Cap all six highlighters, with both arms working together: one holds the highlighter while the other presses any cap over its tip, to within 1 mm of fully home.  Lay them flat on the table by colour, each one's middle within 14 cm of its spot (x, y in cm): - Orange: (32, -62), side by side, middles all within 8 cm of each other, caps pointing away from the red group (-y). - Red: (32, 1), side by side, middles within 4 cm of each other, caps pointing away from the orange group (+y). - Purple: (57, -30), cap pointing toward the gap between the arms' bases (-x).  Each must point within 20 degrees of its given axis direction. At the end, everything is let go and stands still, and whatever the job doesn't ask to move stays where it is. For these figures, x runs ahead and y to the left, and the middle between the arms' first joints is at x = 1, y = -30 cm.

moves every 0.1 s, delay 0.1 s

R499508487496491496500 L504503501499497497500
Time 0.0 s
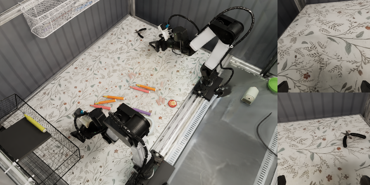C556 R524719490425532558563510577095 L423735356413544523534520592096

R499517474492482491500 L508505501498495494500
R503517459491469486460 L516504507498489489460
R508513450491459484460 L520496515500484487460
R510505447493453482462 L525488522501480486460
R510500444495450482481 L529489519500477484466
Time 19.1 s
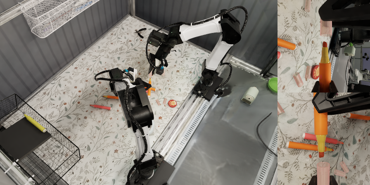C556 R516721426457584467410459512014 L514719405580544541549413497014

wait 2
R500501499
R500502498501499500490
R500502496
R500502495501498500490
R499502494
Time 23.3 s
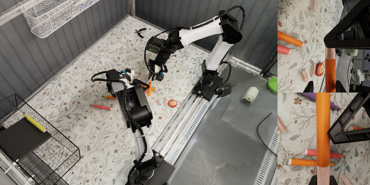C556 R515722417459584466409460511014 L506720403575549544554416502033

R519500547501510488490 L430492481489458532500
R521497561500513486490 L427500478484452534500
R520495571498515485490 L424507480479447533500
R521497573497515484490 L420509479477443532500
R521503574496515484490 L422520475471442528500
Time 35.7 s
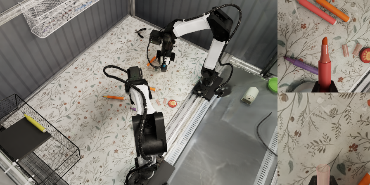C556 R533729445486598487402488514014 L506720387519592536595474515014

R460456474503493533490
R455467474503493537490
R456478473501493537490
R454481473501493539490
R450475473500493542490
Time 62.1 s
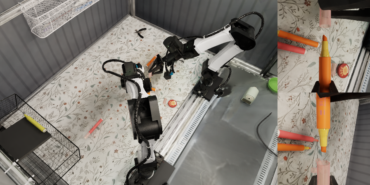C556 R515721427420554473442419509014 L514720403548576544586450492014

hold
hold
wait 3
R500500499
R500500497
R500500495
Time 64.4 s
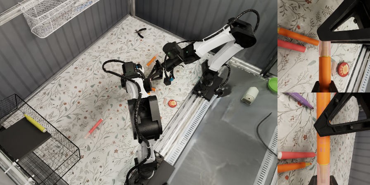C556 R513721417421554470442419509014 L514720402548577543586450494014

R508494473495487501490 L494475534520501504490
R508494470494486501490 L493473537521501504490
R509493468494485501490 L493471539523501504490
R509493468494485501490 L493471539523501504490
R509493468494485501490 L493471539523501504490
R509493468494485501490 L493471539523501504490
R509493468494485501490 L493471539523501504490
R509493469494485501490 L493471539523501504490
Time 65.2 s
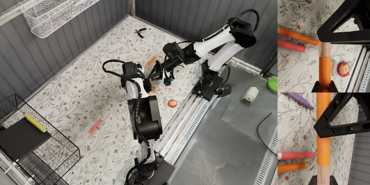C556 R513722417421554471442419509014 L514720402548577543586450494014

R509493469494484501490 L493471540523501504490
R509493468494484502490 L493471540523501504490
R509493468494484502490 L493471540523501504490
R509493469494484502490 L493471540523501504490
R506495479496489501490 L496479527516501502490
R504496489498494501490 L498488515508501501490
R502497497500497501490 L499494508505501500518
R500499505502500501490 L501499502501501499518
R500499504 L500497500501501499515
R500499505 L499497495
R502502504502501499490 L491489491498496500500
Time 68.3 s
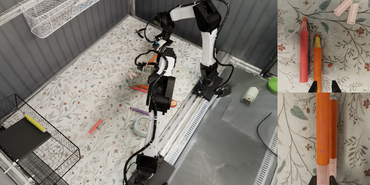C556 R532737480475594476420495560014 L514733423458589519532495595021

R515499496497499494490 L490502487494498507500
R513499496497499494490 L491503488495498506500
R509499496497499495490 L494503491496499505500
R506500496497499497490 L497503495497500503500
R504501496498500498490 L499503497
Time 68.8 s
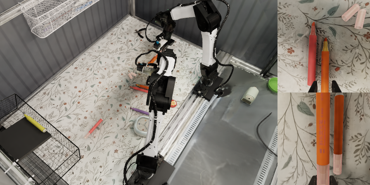C556 R535737480480594474420499559014 L512733421453587515531500595021

R503501497 L499503498
hold
hold
hold
R500504500 L498506506500500499511
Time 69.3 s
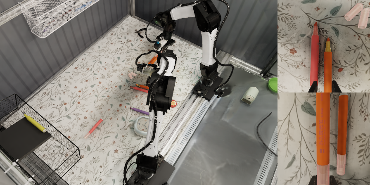C556 R536737479481594473419501559014 L512734420452587514531502595021

R500509500 L496511511500500499511
R500518500 L496519513501501499506
R500526500 L497522514
R499525501 L497515512
R498519503 L497509508
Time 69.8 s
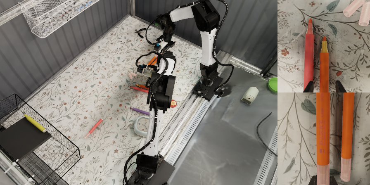C556 R537742478482594471420503559014 L512740423452587514532502595031

R497513504 L498505505
R497511503 L498504503
R498511502 L498503502
R499511501 L497503502
R499508501 L498503502
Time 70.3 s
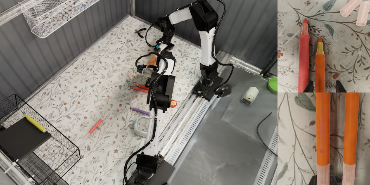C556 R536746479481594472420501559014 L511740423452587515532501595031

R499506501 L499502501
R499504501 L500507500
R499504501 L501512499
R500504500 L501514500
R500504500 L502514501
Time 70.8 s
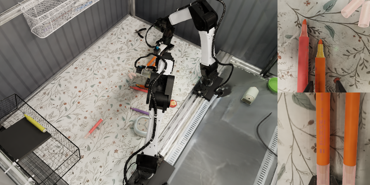C556 R536746479481594473420501559014 L511743423452587515532502595031

R500503500500500500514 L502511502
R500502500500500500510 L502509501
R500501500500500500509 L502505501
L502503501
R500497500 L502502501
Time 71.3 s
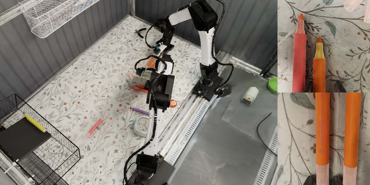C556 R536747479481594473420501559024 L511746424452587515532501595031

R500493500 L501501500
R500484500
R500475500
R498461501500502500500 L501501500499500499469
R497449502501504500500 L501501500499500499469
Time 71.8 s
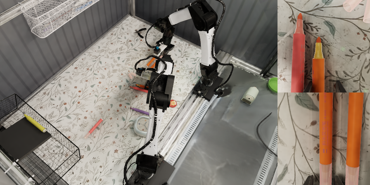C556 R536743479482594471420503560024 L511746424453587515532501595014

R490448498502513499500 L501501500499500500487
R485453492502522498500 L501500499499500500487
R479469480503532494500 L501500499499500500487
R473480472504537492500
R468488470505542492500 L501495499
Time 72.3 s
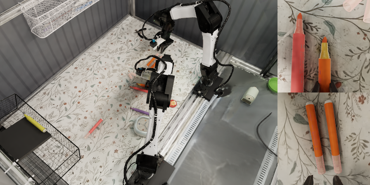C556 R531732475481596478436504577024 L511746424453587515532501595014

R466491474506545493500 L501489500
R462491479507547494500 L501472499
R460490480508548495500 L500456500502501500490
R459489479507548494500 L497436505509509498490
R457490480507548494500 L494420509516517497490
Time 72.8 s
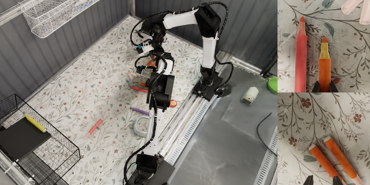C556 R517732460489599493485505599024 L511740423454588515536503593014

R459493479505548492500 L488408502522526492490
R465496476503548490500 L484406498527532487490
R465496476502546492500 L478425489527536485490
R463496476502544494500 L476442488527538484490
R468500479502535495500 L480462489526539483490
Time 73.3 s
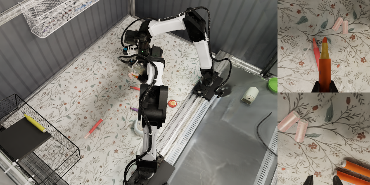C556 R502733450498600498531502595024 L500717413477588541559479578014

R474503481501526496500 L486471490525540482490
R485504488501518497500 L495472497527539481490
R491501494501512499500 L502468501529539480490
R494496498502507501500 L511469507530538480490
R493493499502504502500 L518472509530538480490
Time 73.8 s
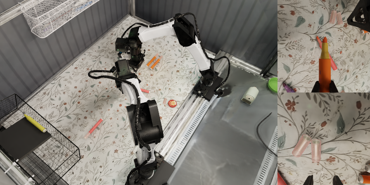C556 R497737445505600498552500586024 L490716405519581556570449550014

R492493499502502503500 L527482507525538478490
R491493499502500503500 L533495503520539476490
R491493499502500503500 L532499500515537475490
R491493499502500503500 L528493499513534475490
R493494499502500503500 L518483505514527479490
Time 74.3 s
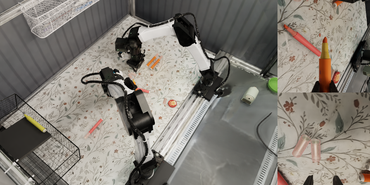C556 R496736445503600498553500585024 L497722405566559546560422515014

R496497499 L512479508514521483490
R498498500 L509478505512514487490
R498498501 L509479502511509491490
R498498501 L508480499509506493490
R498498500 L506482501508503495490
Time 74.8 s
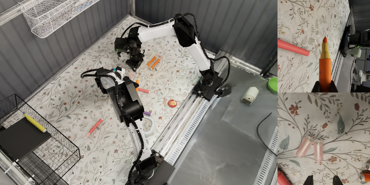C556 R496736445503600499553499585024 L499720407578549539553415502014

R498498500 L504483503507502496490
R499498500 L503485503507501497490
L502487503506501497490
L501489503505500499490
L500492502503500500490
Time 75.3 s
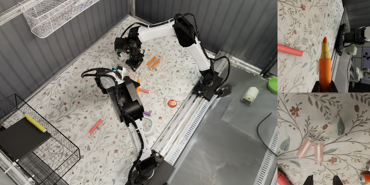C556 R495736445503600499553499585024 L500718407580544539549413497014

L499494501
L499495501
L499496501
L499496501
L499496501
L499497501
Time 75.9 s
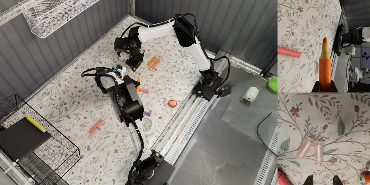C556 R495736445502600500553499585024 L500717407580544540549413496014

hold
hold
hold
hold
hold
hold
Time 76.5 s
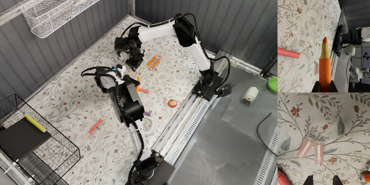C556 R495735445502600500553499585024 L500716407580544540550413496014

hold
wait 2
R502507495
R504512491
R503517490
R500518492
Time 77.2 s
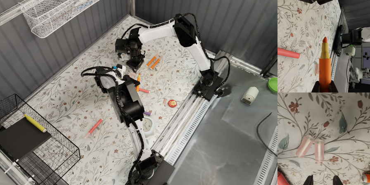C556 R497738443504600499552499585024 L500716407580544540550413496014

R497512497
R496507500
R496503501
R497502501
R498502501
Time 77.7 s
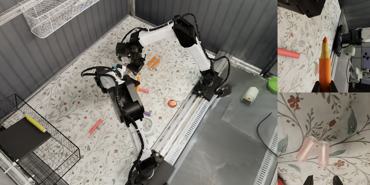C556 R497741442502600500553499585024 L500716407580544540550413496014

R499502501
R500507501
R500512500
R501515500
R501517500
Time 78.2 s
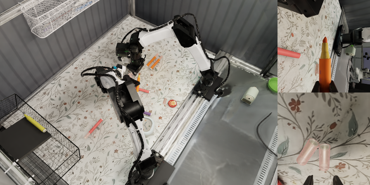C556 R496742442501600500553500585024 L500716407580544540550413496014

R499516502
R497516503
R492516506
R488517508
R485516509
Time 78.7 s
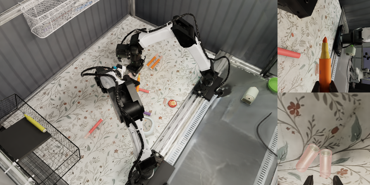C556 R494745442500600500553500585024 L500716407580544540550413496014

R487512510
R494509509499500497500
R500509507499500496500
R503509504499499496500
R503510503499499496500
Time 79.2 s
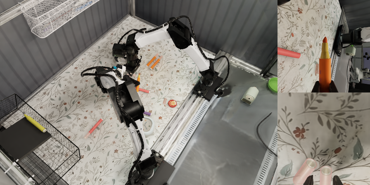C556 R490745444499600500554500584024 L500716407580544540550413496014

R503510503499499496500
R502510503499499496500
R502509502499499497476
R502505501500499498476
R501501500500500499487
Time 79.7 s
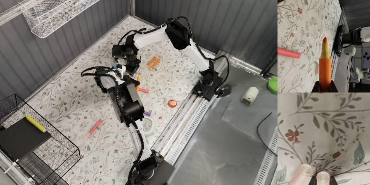C556 R491748445502600500553499585014 L500716407580544540550413496014

R501501500500500500487
R500501500500500500487
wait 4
R501498501
R501495502
R502486502
R502478503
R502463503500502500490
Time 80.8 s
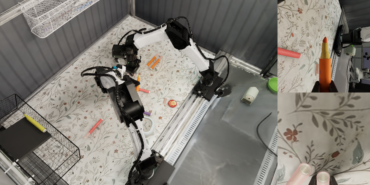C556 R491746445504600499553499585014 L500716407580544540550413496014

R501450501500504501490
R503436497497517505490 L503504506
R506428493494529509490 L506507513
R506428490489545518490 L509509515
R503433489486556526490 L510512515
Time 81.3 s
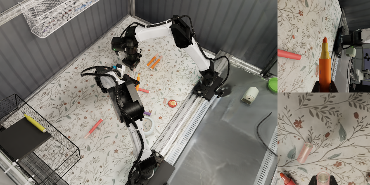C556 R492730445498600496569504572014 L499716410579544542551414495014

R510454485485562528490 L509511510
R511471483484564528490 L506510506
R514487482488557524490 L503508503
R515494482492550521490 L503507502
R504492486497536518490 L504507501
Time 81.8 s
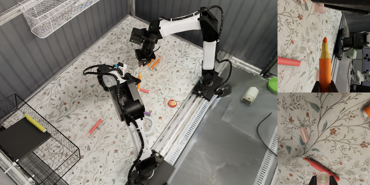C556 R507724438472596496596528505014 L501718412579544542550414496014

R495488493501525516490 L504507500
R486484502503516514490 L504506500
R488486504503510511490 L503505500
R491487503502506509490 L502503499
R493488501502503508490
